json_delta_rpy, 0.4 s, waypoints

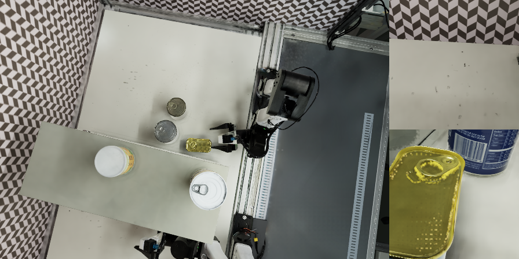R 175 -72 33, 93 21 -30, 25 -96 12, 68. L 379 316 120, 98 9 -16, 9 -100 0, 95. Camera 232 4 1038, 3 -9 -100, -98 -18 -1

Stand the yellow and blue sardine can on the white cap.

{"right": {"position": {"x": 19.0, "y": 28.8, "z": 7.7}, "rotation": {"roll": 7.2, "pitch": -3.2, "yaw": 3.2}}, "left": {"position": {"x": 0.0, "y": 0.2, "z": 0.3}, "rotation": {"roll": 0.0, "pitch": -0.1, "yaw": 0.0}}}
